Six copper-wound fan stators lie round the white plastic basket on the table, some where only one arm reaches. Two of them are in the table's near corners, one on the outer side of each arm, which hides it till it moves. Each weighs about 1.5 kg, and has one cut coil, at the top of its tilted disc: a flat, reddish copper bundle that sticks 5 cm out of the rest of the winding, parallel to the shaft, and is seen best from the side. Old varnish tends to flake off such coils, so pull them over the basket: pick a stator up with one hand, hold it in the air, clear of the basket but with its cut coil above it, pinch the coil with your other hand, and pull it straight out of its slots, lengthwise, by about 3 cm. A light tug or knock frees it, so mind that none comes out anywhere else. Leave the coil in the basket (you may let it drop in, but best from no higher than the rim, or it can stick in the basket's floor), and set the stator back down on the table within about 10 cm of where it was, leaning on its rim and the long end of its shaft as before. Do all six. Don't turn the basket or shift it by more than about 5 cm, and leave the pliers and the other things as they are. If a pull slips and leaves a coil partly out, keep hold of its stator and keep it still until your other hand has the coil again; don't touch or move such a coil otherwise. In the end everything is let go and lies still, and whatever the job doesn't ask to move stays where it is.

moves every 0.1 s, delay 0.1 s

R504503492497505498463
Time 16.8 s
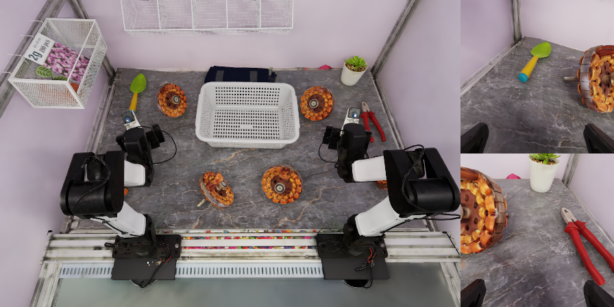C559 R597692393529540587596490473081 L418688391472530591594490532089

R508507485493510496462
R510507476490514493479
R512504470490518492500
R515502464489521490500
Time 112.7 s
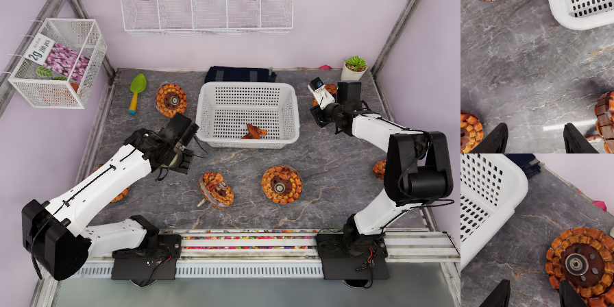C559 R570681409477565573585477547044 L453674351489587549595523481052

R456477477485487519500 L462511486505491519500
R455472475485487520500 L459509486506491520500
R454472472484487521500 L456509487507490522500
R458475473486487519500 L462508488506492520500
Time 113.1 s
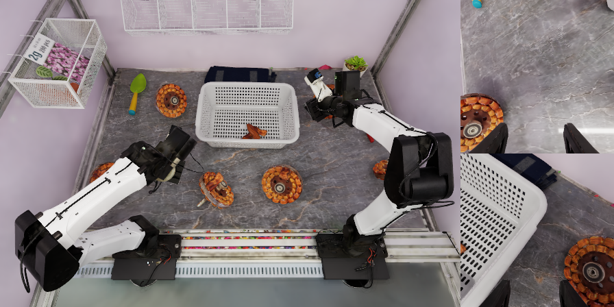C559 R563675408468568566585490551044 L444677346474581552592537488052

R455472473485487520500 L460507487507491521500
R453472471483486521500 L457507487508491522500
R457475473485487519500 L462507489506492520500
R455475475484486520500 L461505488506492520500
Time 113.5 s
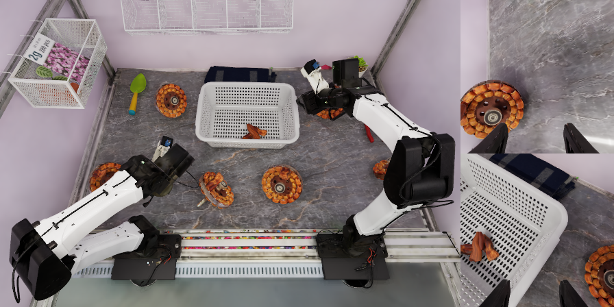C559 R555665406457567560584505555044 L434680341459572555586552496052

R454478474482486521500 L461504489507493521500
R458482477484487519500 L467504490506494519500
R456478477485486519500 L469504490504494518500
R458478477485486519500 L473501492505495516500
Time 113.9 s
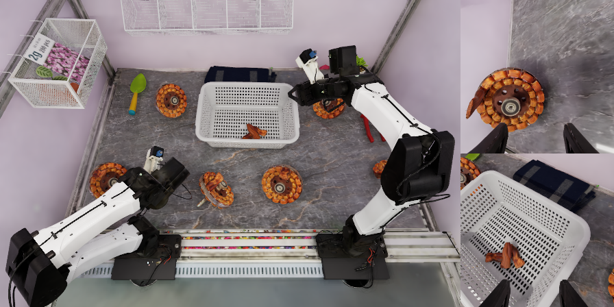C559 R547659405447566553580519557044 L426682338447563557579562505052

R461480479486487517500 L476502492503496514500
R464481479488487516500 L480501493503496513500
R467483479489487515500 L483500494502497512500
R469484480490487514500 L484501494501497511500
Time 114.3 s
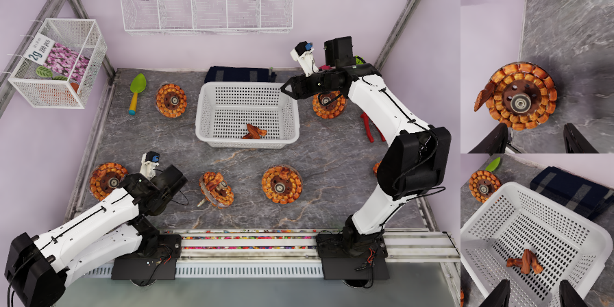C559 R540654405439564547576529558044 L421684336441557558574567509052

R473487481492488512500 L486500495500497510500
R475488481493488511500 L488499496500498508500
R477489482493489511500 L490499497500498508500
R477488483494489511500 L489500496499498508500
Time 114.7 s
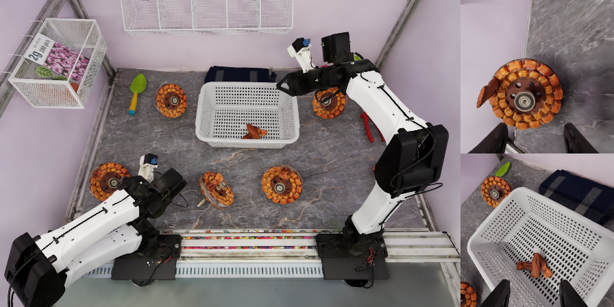C559 R537651405436562545573534559044 L420684336439554558572569511052

R478488483494489510500 L490500496499498508500
R478487484496488510500 L491500496499498508500
R478486486497488510500 L492499497499498507500
R479488485497488509500 L492499497498499507500
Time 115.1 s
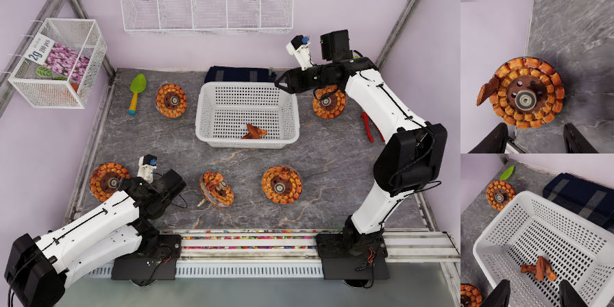C559 R536649406434560545572535559044 L419685335438554558571569512052

R481490485497489509500 L492498498498499507500
R482491485497489508500 L492498498498499507500
R483492485497489508500 L493499498498500507500
R483491485497489508500 L495499498498500505500
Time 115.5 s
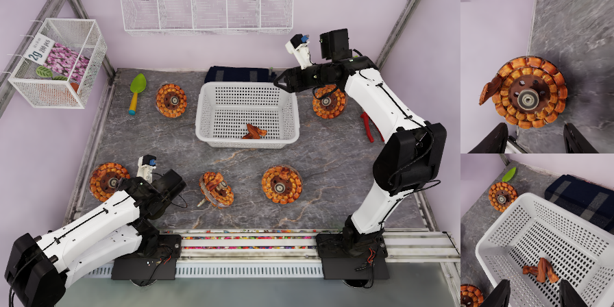C559 R535649406433560544572536560044 L418685335436552557568572512052

R483492485497489508500 L497499499498500503500
R485492485497490507500
R488495486497492506500
R491496489497493505500
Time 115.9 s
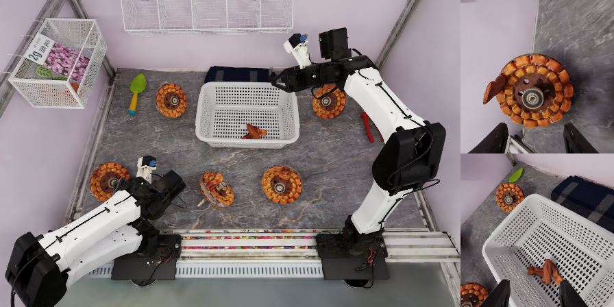C559 R532647404429558540567539562044 L417684335435551556567574511052

R494498492498495504500
R496498494499497502500
R498499497
hold
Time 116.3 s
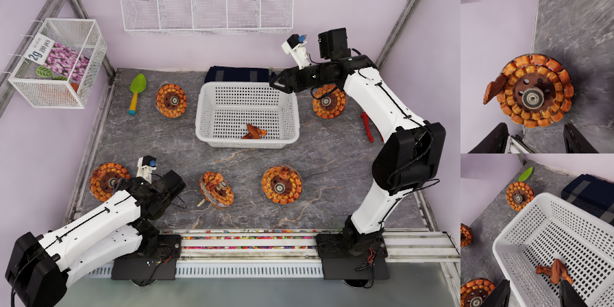C559 R531647402426556536564543564044 L417684335435551556566574510052

hold
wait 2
L500502502500502500495
L499503504499503500495
L497505506499503499500
